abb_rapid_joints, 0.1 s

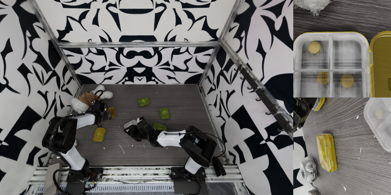R joints 54 94 40 21 -12 79, 228 62 96, 32 78 -54, -14 -52 -84, 51. L joints -7 100 49 -4 -12 -17, 396 280 24, 55 13 -83, 21 -98 -2, 89. Camera -117 -53 893, 62 -1 -78, -1 -100 0
T_ROB_R: MoveAbsJ [53.7,93.9,39.7,21.1,-12.1,79.1], vmax, fine, tool0;
T_ROB_R: g_MoveTo 51.5;
T_ROB_L: MoveAbsJ [-7.3,100.1,48.7,-3.9,-12.3,-16.7], vmax, fine, tool0;
T_ROB_L: g_MoveTo 89.3;

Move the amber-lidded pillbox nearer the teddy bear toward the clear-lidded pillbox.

T_ROB_R: g_MoveTo 52.4;
T_ROB_L: MoveAbsJ [-6.7,101.2,47.7,0.2,-12.4,-16.0], vmax, fine, tool0;
T_ROB_L: g_MoveTo 90.6;
